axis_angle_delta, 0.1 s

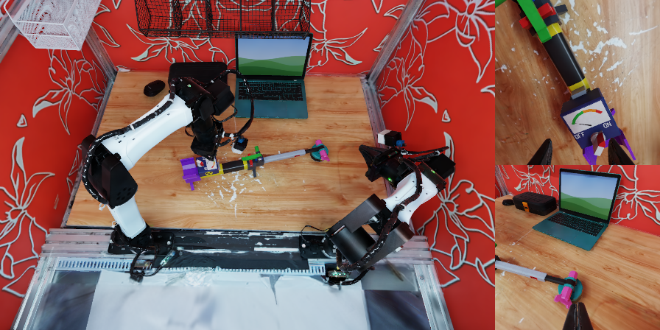R 250 -373 201, 82 50 -29, 52 -86 0, 0. L 251 78 170, -1 -9 -100, -97 23 -1, 48. Camera -154 -33 869, 46 0 -89, 2 -100 1

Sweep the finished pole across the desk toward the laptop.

right position: 0.0 0.0 0.0; rotation: 0.64 -0.69 0.34 0.2
left position: 1.0 -3.7 -2.1; rotation: -0.39 -0.04 0.92 13.9; gripper: 4.9
